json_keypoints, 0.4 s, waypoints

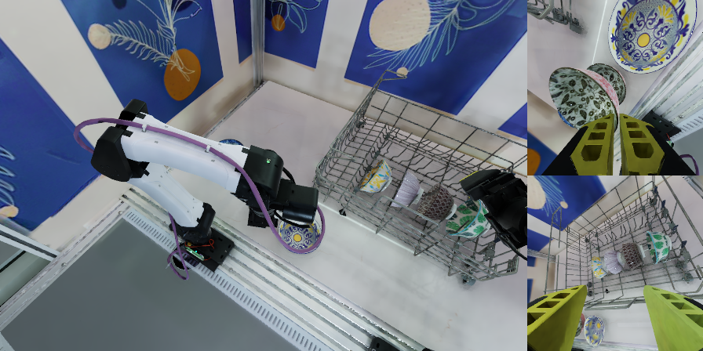R 299 -226 293, 71 19 -68, -22 -86 -46, 70. L 119 156 146, 32 14 -94, -85 -38 -35, 4. Camera -129 6 708, 49 31 -82, 54 -84 0
{"right": {"points": [214.0, -248.6, 375.5, 308.4, -187.2, 314.3, 288.9, -264.7, 272.7]}, "left": {"points": [80.3, 139.3, 257.9, 108.7, 151.6, 141.4, 129.1, 160.7, 149.8]}}

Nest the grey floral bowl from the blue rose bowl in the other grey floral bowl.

{"right": {"points": [214.1, -248.5, 375.6, 308.5, -186.8, 314.5, 289.0, -264.8, 272.7]}, "left": {"points": [80.0, 142.6, 260.0, 112.1, 158.9, 145.1, 129.0, 166.6, 152.6]}}
